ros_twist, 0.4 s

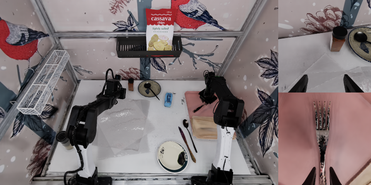R 488 -401 45, 7 -15 -99, -85 -53 1, 25. L 537 189 127, 80 -16 -58, -20 -98 0, 62. Camera -120 63 887, 64 0 -77, -1 -100 0

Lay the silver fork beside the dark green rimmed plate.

right_twist: {linear: {x: 0.006, y: -0.007, z: -0.045}, angular: {x: 0.01, y: -0.01, z: -0.02}}
right_gripper: {position: 0.025}
left_twist: {linear: {x: 0.000, y: 0.000, z: 0.000}, angular: {x: 0.00, y: 0.00, z: 0.00}}
left_gripper: {position: 0.062}
